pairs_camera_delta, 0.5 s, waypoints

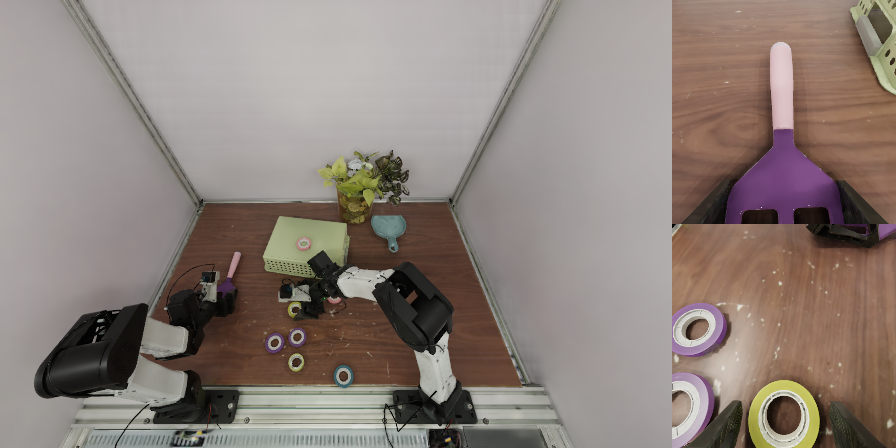R -129 268 787, -71 56 42, -20 -74 64, 62. L -383 230 840, 8 -30 95, 100 5 -6, 73. Camera 796, -1 -65 -76

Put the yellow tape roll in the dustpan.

R: position x=+2 y=+3 z=+3 rotation rx=-0.8 ry=+0.4 rz=-0.3 grip=-59 | L: position x=+0 y=+0 z=+0 rotation rx=+0.0 ry=+0.2 rz=+0.8 grip=-41
